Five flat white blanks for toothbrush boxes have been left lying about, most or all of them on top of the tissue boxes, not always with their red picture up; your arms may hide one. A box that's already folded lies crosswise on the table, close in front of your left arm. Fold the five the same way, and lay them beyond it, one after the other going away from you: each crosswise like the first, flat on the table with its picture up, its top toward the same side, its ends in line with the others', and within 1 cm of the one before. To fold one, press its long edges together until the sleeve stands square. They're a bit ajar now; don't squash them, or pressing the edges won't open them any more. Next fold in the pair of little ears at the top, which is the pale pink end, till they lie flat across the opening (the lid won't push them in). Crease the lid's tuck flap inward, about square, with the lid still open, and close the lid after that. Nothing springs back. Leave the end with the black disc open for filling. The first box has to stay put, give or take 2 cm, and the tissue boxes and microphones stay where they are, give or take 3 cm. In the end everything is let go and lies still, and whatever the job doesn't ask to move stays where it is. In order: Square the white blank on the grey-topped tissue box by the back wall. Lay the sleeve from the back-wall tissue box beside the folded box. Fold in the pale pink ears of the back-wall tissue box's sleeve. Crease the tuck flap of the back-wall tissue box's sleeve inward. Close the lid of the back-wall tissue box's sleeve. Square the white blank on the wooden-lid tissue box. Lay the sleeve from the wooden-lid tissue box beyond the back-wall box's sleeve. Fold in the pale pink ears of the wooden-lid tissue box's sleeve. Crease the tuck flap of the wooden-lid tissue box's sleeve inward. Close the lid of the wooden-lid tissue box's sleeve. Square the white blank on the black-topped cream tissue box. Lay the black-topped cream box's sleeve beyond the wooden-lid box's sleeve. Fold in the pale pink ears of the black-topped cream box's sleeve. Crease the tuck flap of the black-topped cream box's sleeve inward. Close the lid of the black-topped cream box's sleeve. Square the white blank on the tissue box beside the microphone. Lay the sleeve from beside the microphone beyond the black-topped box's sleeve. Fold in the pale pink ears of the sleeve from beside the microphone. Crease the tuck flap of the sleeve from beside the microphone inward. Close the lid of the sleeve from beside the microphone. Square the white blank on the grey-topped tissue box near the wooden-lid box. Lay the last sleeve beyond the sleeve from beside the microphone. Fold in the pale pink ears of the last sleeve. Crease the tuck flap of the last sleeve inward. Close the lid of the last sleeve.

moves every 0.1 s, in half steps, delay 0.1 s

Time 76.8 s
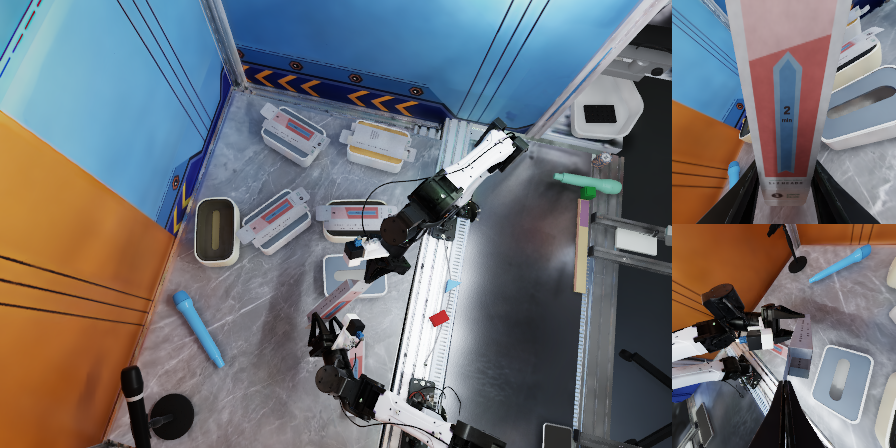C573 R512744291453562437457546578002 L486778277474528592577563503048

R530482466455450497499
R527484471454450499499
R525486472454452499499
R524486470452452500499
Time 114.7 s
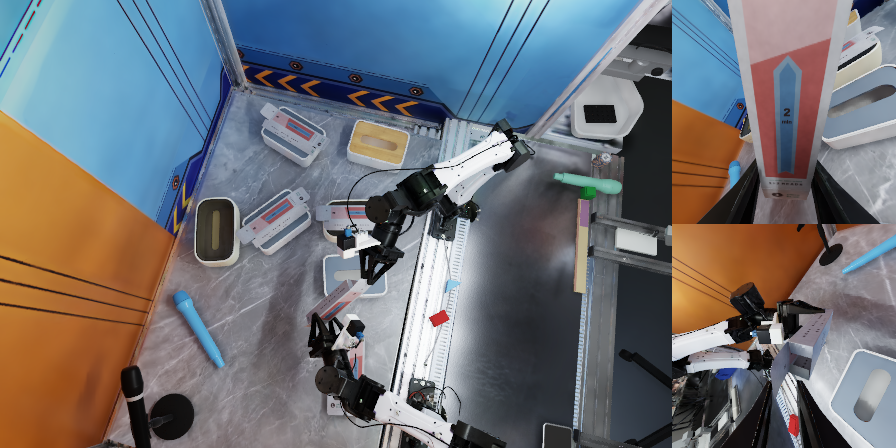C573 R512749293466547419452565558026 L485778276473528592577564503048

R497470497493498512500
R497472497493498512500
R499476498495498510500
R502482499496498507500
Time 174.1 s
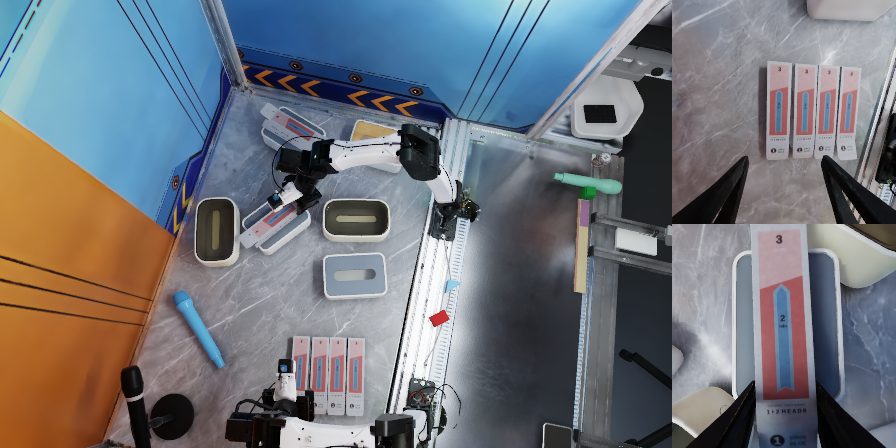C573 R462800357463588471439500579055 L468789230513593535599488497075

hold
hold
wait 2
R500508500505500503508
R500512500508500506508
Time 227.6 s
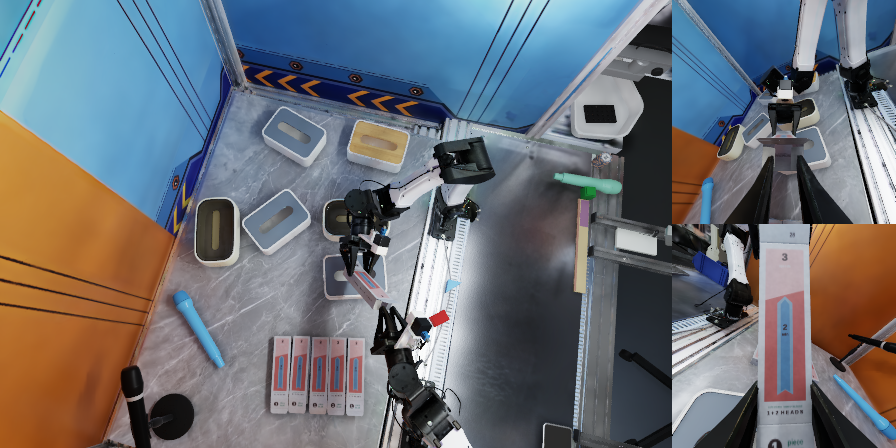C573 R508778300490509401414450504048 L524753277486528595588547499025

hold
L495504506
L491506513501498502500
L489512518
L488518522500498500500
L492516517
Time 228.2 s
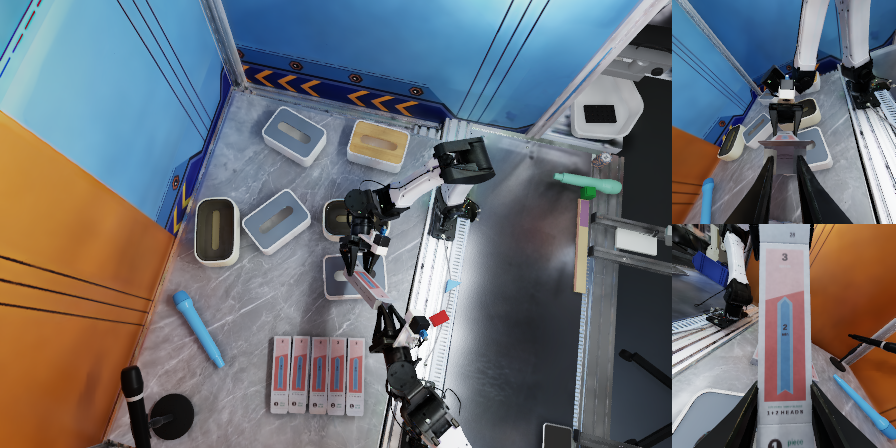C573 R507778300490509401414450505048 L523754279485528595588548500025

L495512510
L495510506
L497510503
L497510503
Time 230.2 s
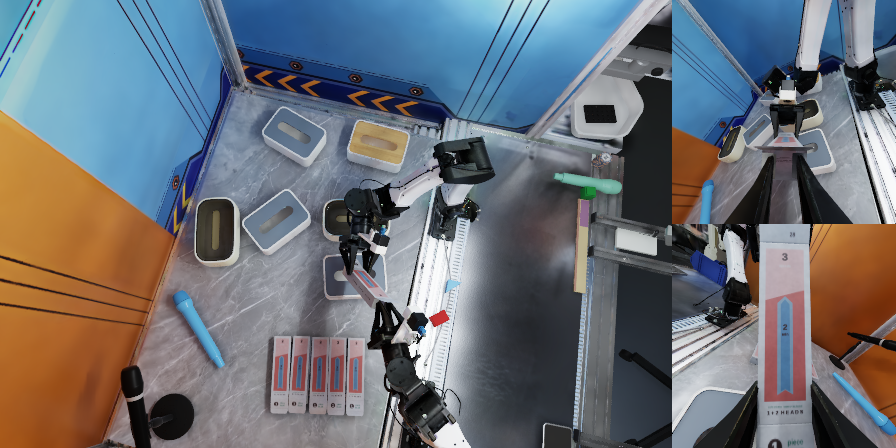C573 R507778301489509401413450505048 L522754280485527595588548501024

L510498436495476441500
L503490418491450415500
R495498506 L502464422494426402500
R495498506 L495438426498410401500
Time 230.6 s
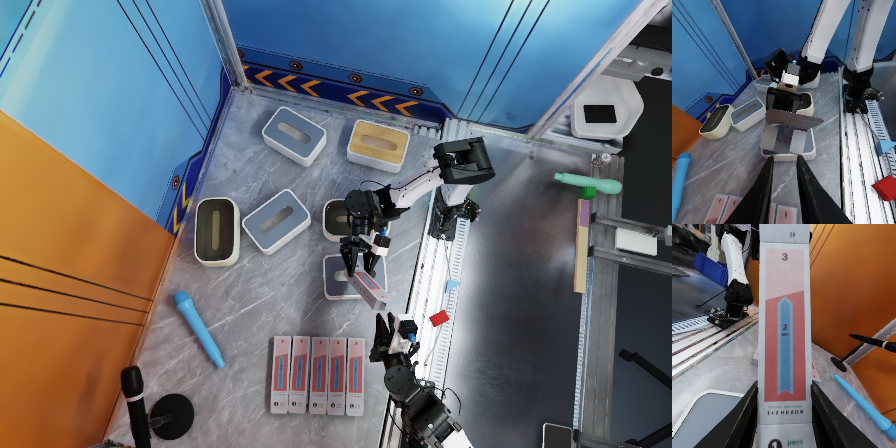C573 R508778300490509401413450504048 L522756271478539589597515517024

R493500506 L501432446505402398506
R495500504 L501440460509396395506
R496500501 L504458484514394392516
R496500501 L501464498518388390513
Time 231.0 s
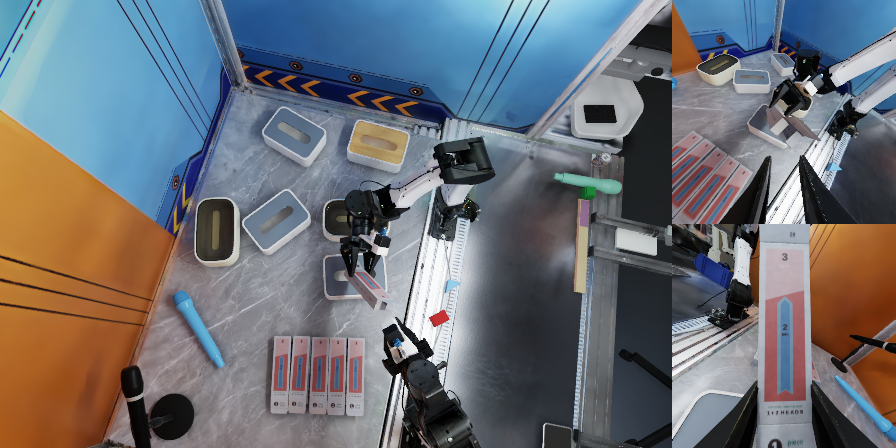C573 R508778300491509401413450504048 L526746270470554578579469552035

R496500501 L500468515518400407517
R496500501 L504466528519414423511
R496500501 L500474523515450458506
L498478515512480484500
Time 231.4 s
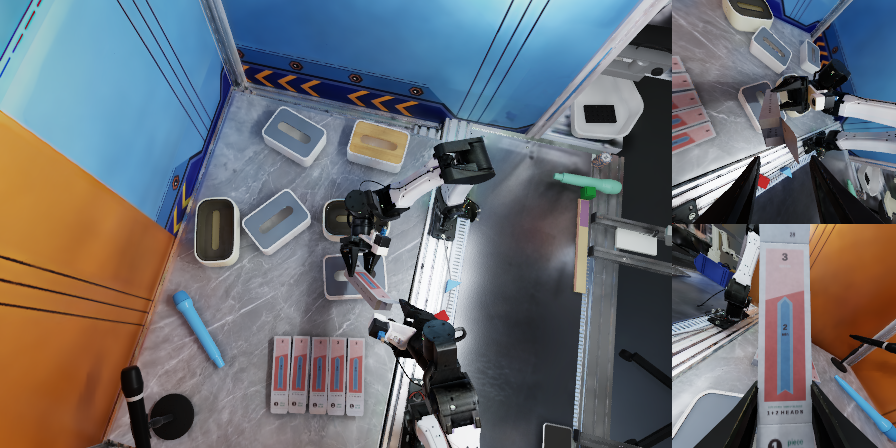C573 R508778300490509401413450504048 L529747278467569565535445576051

L490484503510494497500
L489476499513498502500
L488480501513498502487
L490478503513498502487
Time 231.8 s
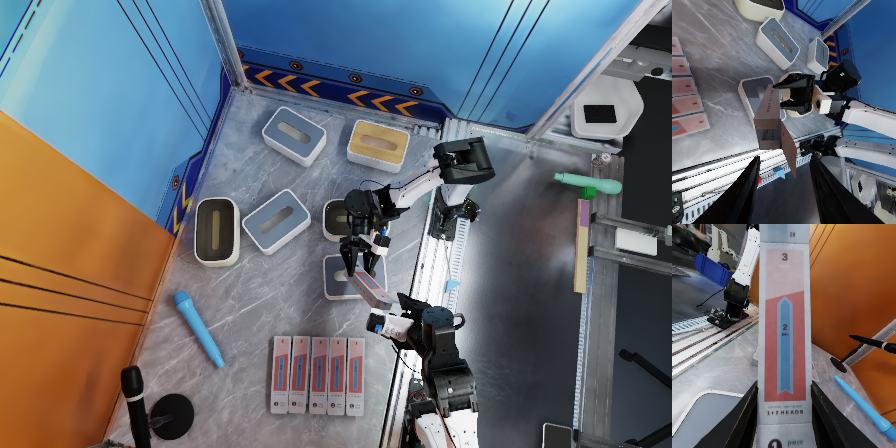C573 R508778300490509401414450504048 L528750279467571563532446578047

L492472502513500502478
L494470502513500502485
L494470500513500502492
L496470499513500502500
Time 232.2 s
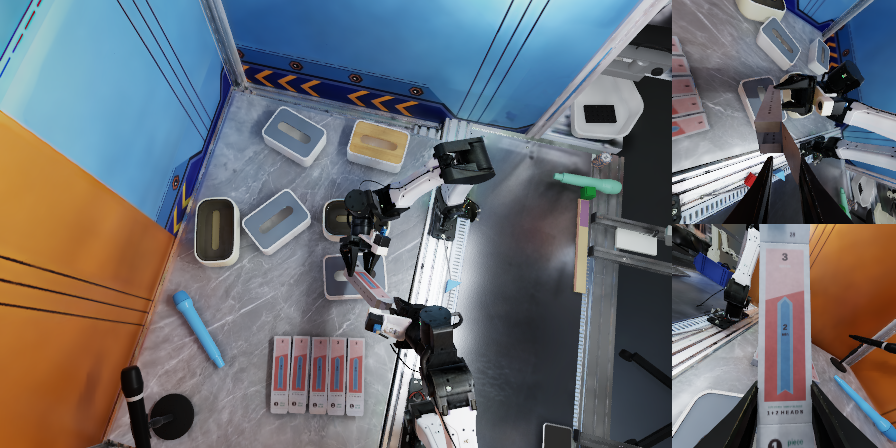C573 R508778300490509401414450504048 L528750280467570563532445578026

L496472499511500503500
L496470499511500503500
L497472497511500503500
L497474497509500503500
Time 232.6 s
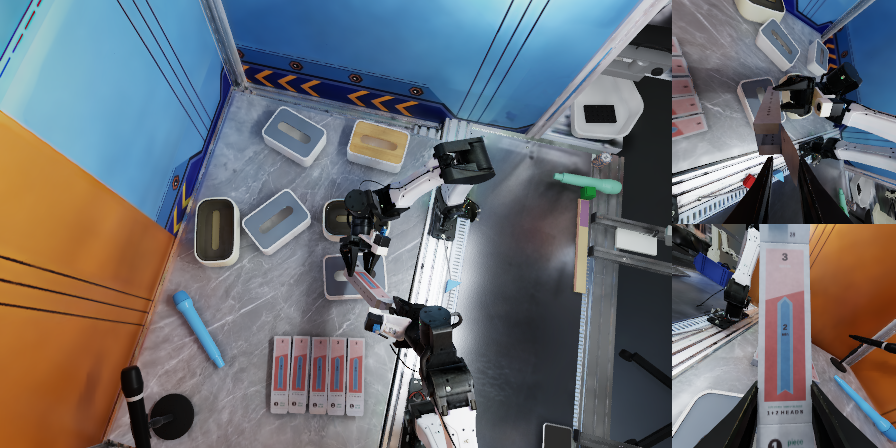C573 R508778300490509401414450504048 L527748280466568564531444576025

L499478498507502502500
L500486500
L501492502
L501496502
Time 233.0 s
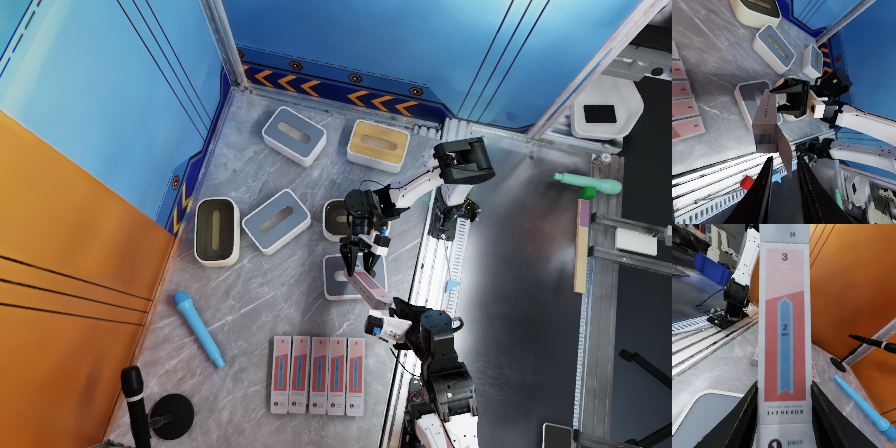C573 R508778300490509401414450504048 L527746280466567566532442575025

hold
hold
hold
hold
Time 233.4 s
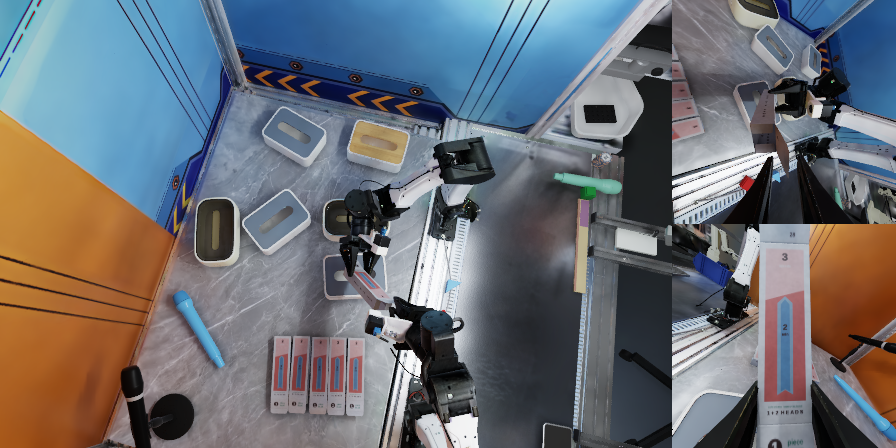C573 R508778300490509401414450504048 L527746280466566567532442574025

hold
L500504500500500500475
L500502500500500500475
L500502500500500500492
hold
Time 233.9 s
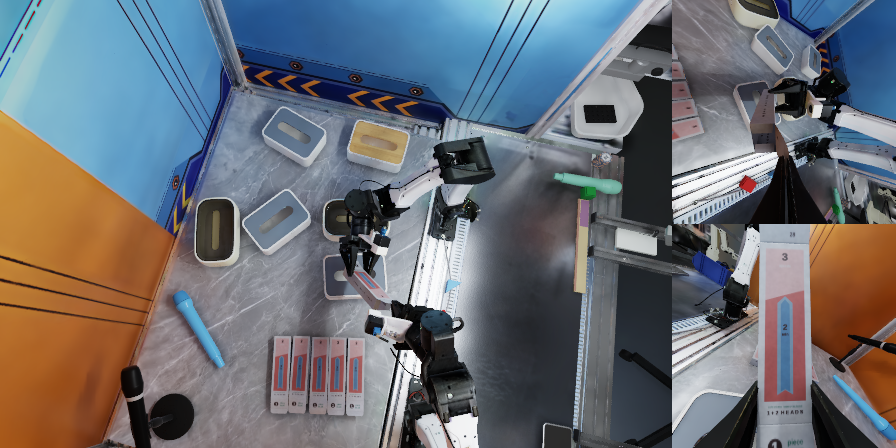C573 R508777300490509401414449504048 L527746280466566567532442575003

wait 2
L514496511516518499498
L525488522533534499498
L527488519546540499498
L528486519548542500498
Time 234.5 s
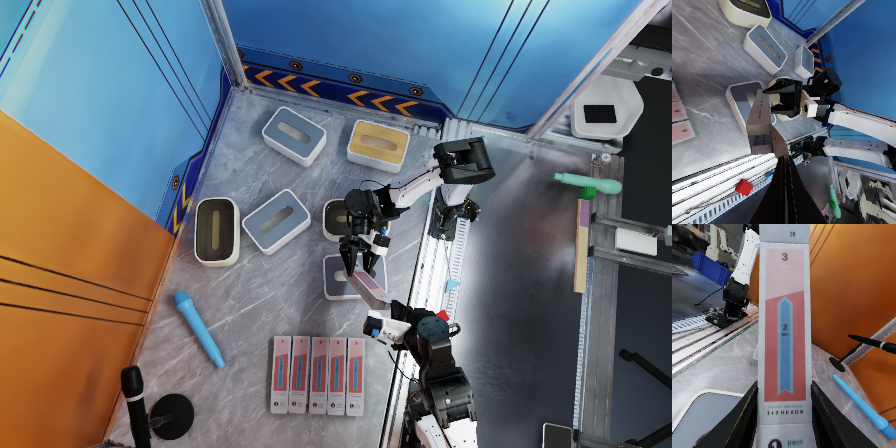C573 R507778300490509401414449505048 L527746280472556578537432563003

L529484521550542500498
L530482523549542498498
L530480523552542499498
L531476520552540499498
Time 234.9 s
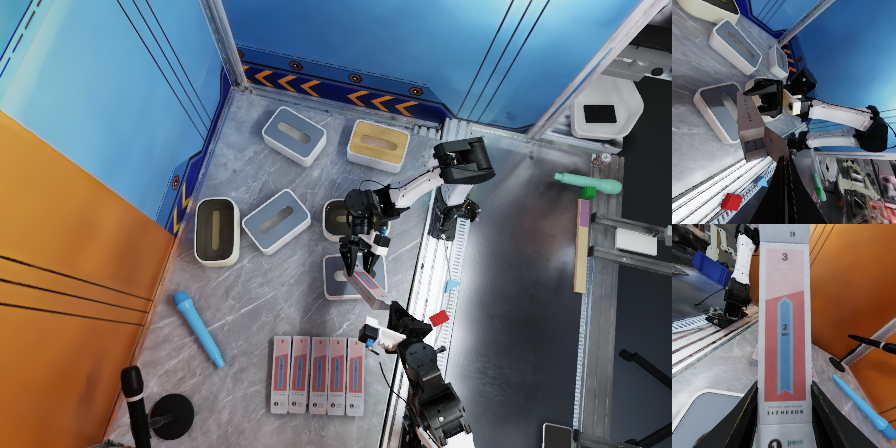C573 R508778300490509401414449504048 L527746280481539590543421543003

L530472518554540499498
L527472515554538499498
L512484511549530502498
L497496509543520504498
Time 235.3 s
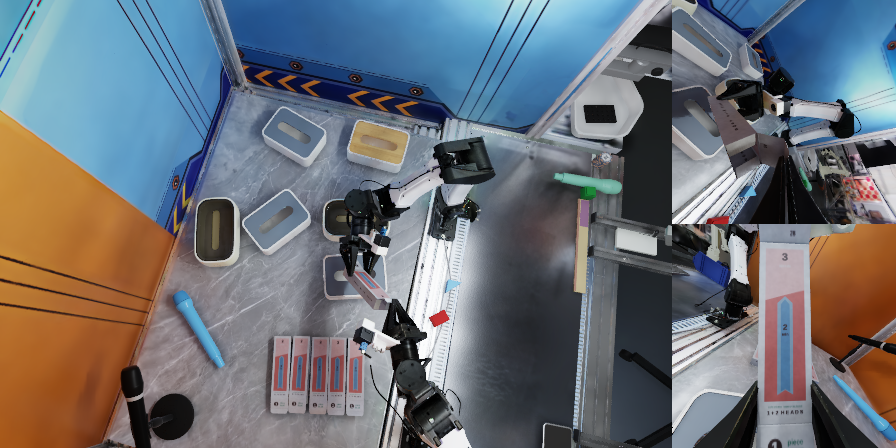C573 R508778300490509401414449504048 L528745281493516598546413518003

L498496507530514504498
L501492504518508503498
L499496504511504501514
L493502504509500502507
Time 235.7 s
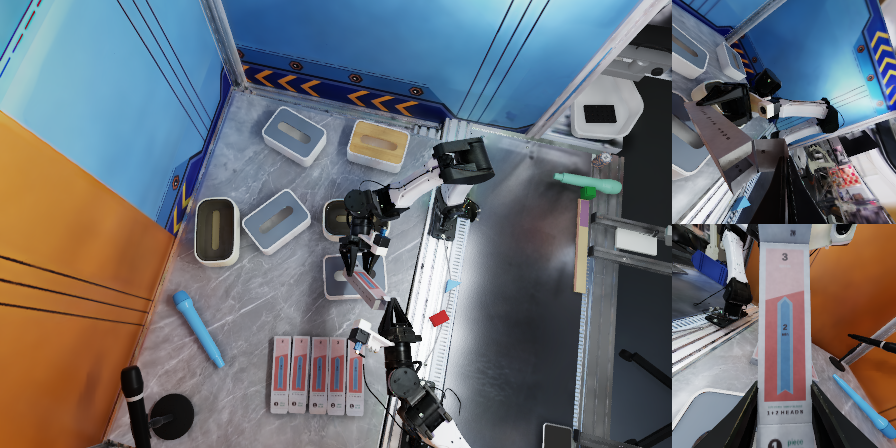C573 R507778300489509401414450505048 L527746282498506600547412506005

L492506502508500500505
L494510502
L498508501
L500508500
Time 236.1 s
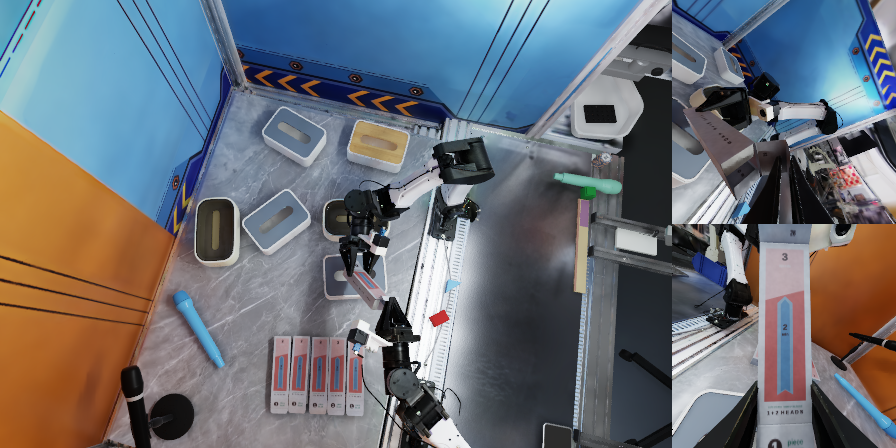C573 R507778300490509401413451505048 L526746282497503600549413504009

L501506502497498497500
L501502502494494495500
L493510492482486497511
L484516480472476498511
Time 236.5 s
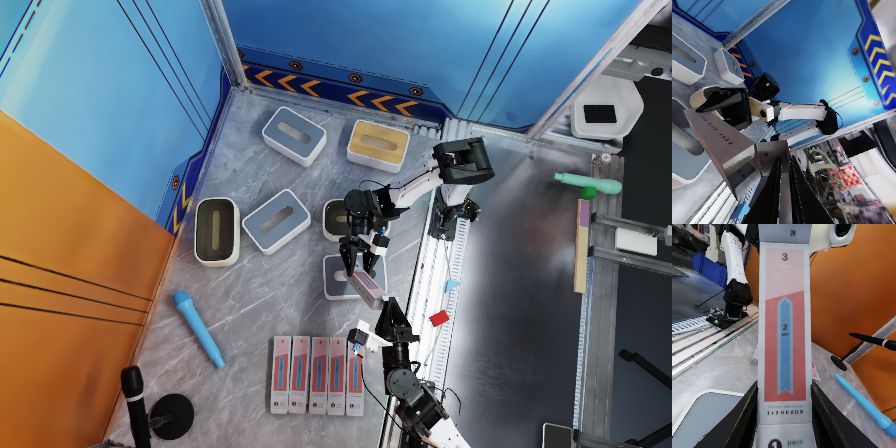C573 R508778300490509401413451504048 L525747282494507600548413509017

L478514475460466497517
L476518474451460498512
L481518477444456496513
L479526477438454495507
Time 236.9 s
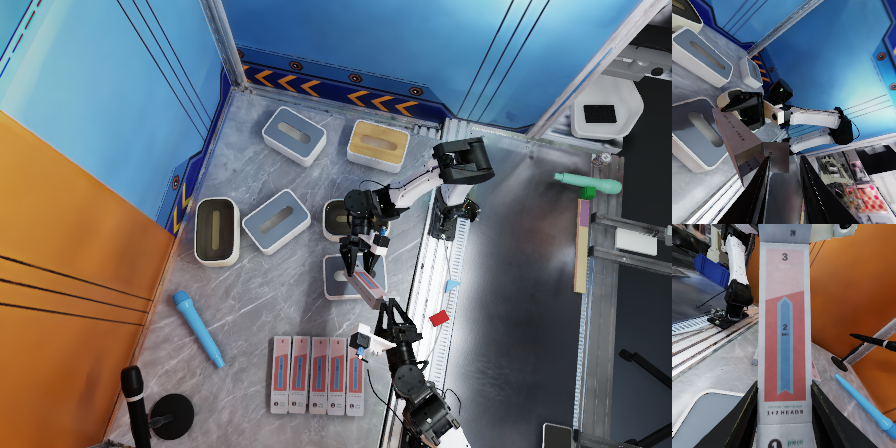C573 R508778300490509401413451504048 L524743280481520596547416527034

L481540485433456493506
L480546487433456493500
L485544490439462491500
L491538492446468493500
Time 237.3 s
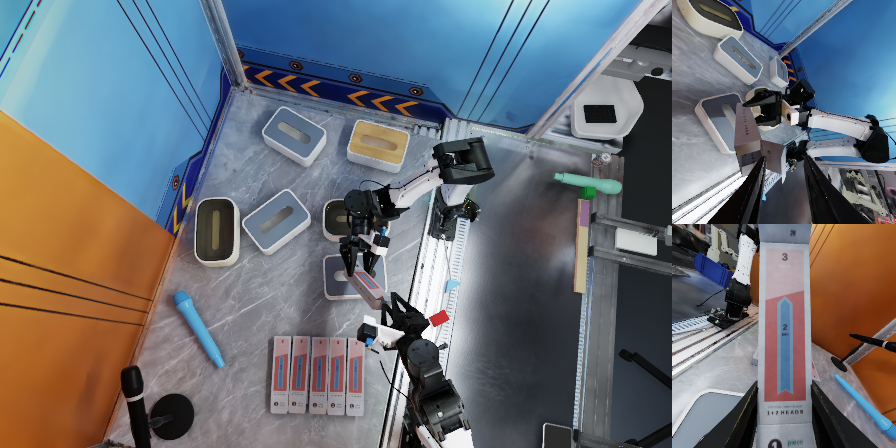C573 R508778300490509401413451504048 L524746283468550581538429559039

L495532491458478494500
L502528491469488495500
L500524485480492496500
L500510485491494497500
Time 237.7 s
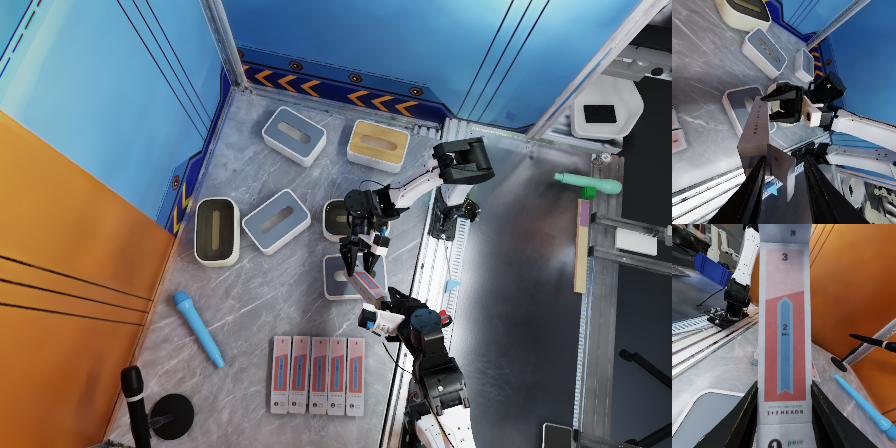C573 R508778300490509401413450504048 L524750284466562570534439571039

L501504489495494497500
L500502492
L500500494
L500498494
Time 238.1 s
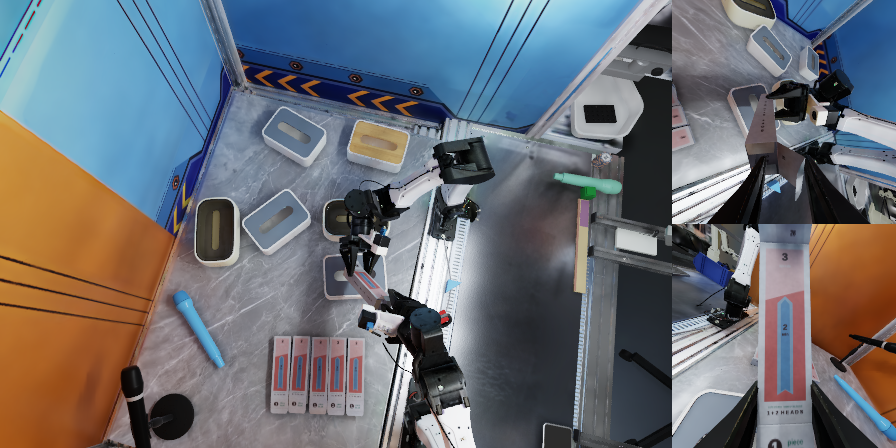C573 R508778300490509401413450504048 L524751283466564569533440572039

L501500496
hold
hold
hold
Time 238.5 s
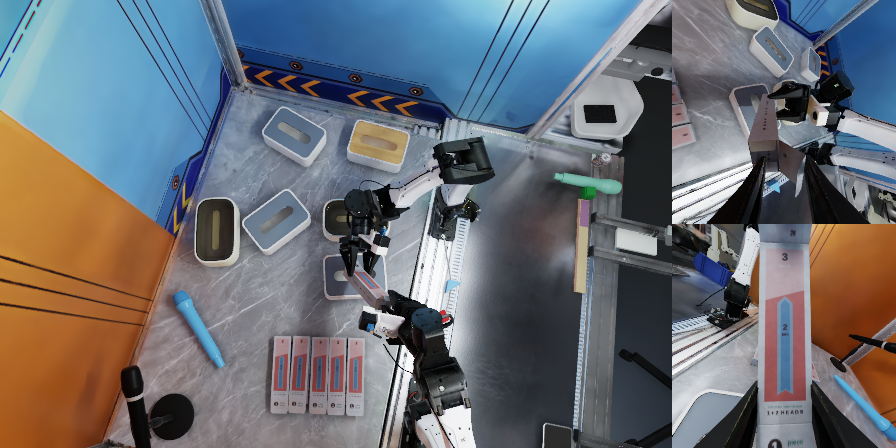C573 R508778300490509401413450504048 L524751283465564568532440573039

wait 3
L501502496500504500500
L503506491498506501500
L503508480498506501500
L503512474498508501500
L500516466498506501500
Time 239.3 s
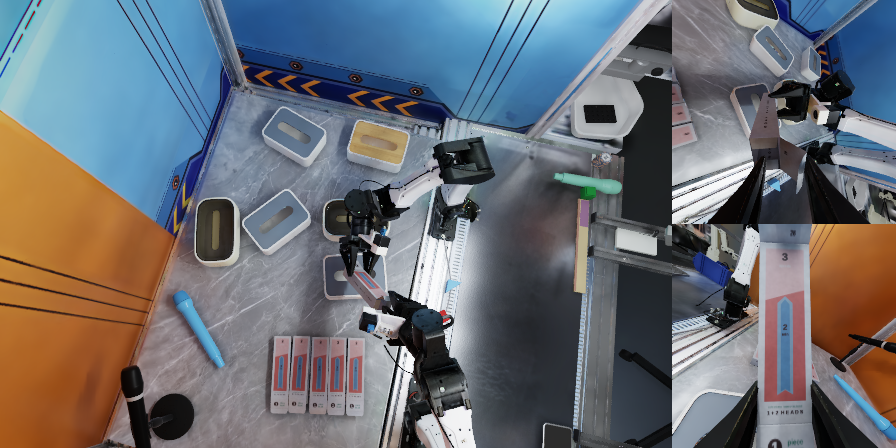C573 R508778300490509401413450504048 L524750281465564569533439572039

L500522465498506501500
L499524469496506499500
L498528473496506499500
L496530480496506499500
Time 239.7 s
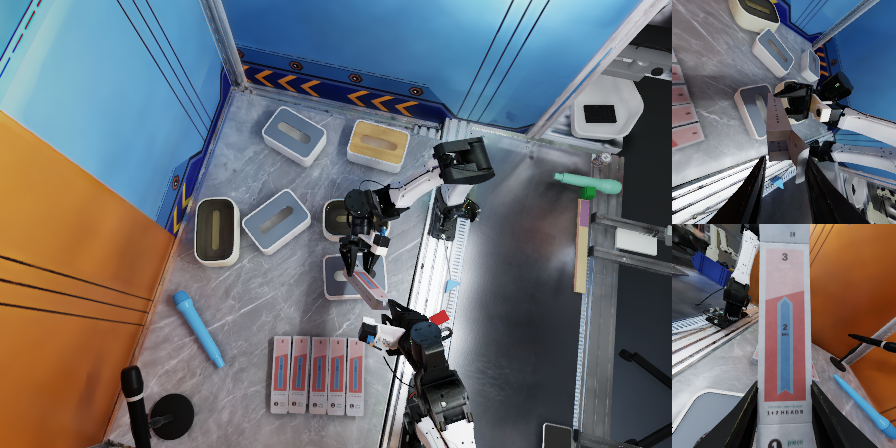C573 R507778300490509401414450505048 L523751276465563570533439572039

L497532482496506499500
L493532490
L491530497
L490530503498504501500
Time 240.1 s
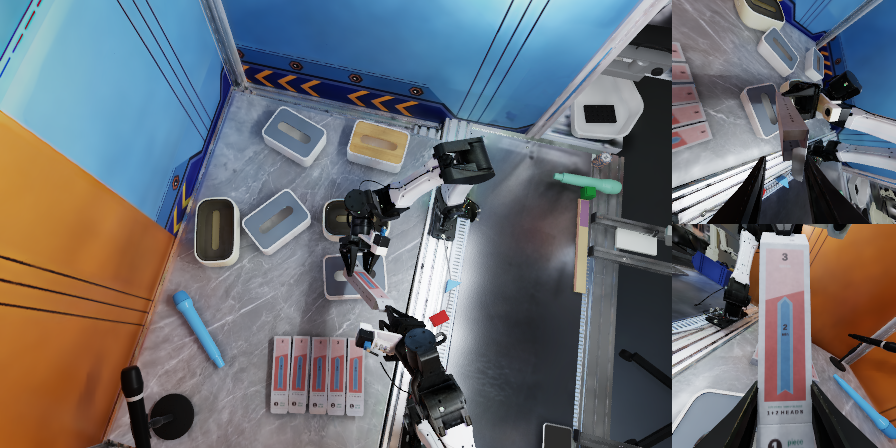C573 R507778300489509401414450505048 L522755274465564568532440573039

L490528509
L493522511
L492520509501502502500
L494514508
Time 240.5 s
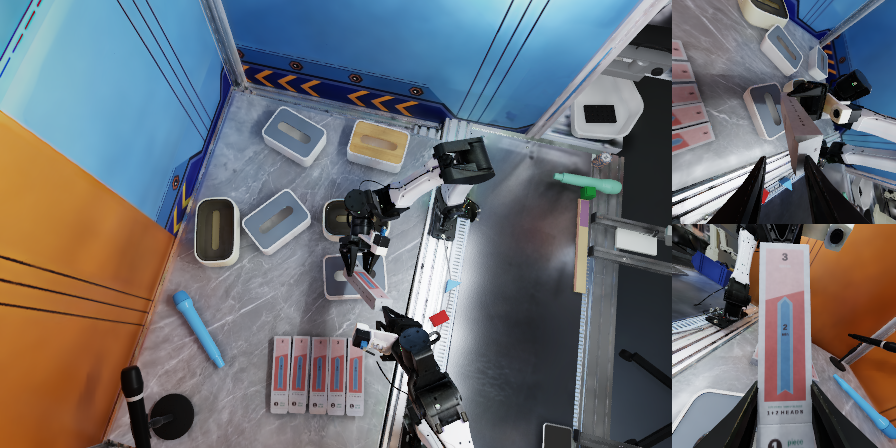C573 R507778300490509401414450505048 L521757274465565568532440573039

L496510507
L495508506
L497508503
L497508503
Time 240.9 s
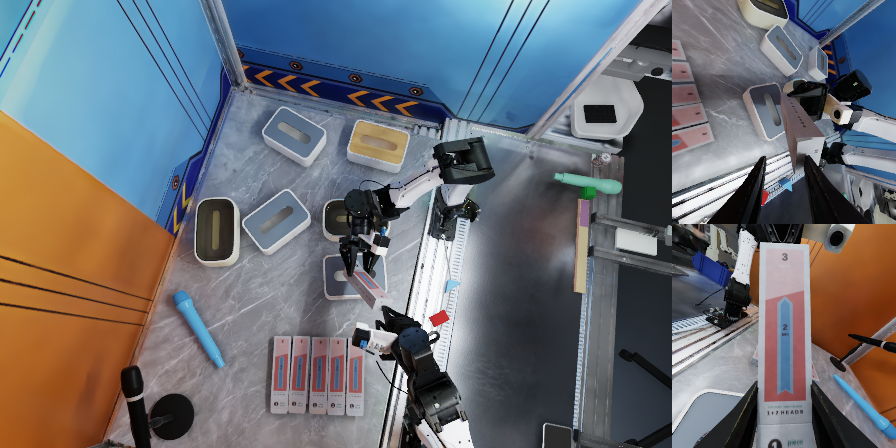C573 R507778300490509401414450504048 L521757275465565568532440573039

L497508503
L497508503
L499504502
hold
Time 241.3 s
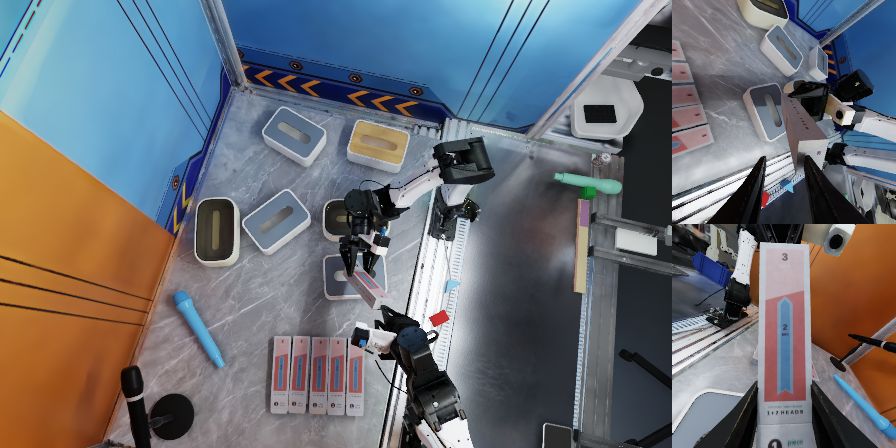C573 R507778300490509401414450505048 L520758275465564568533440573039

hold
hold
hold
hold
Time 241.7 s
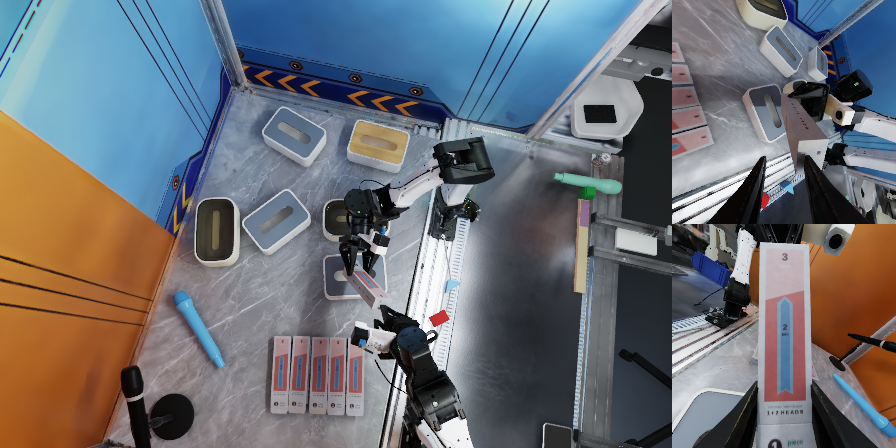C573 R507778300489509401413450505048 L520758275465564568534440573039

hold
L506496486497498497500
L512492471
L521472450
L529452435
R477504507504522499490 L513434440500490500523
R456508513508542498490 L496430451501482502523
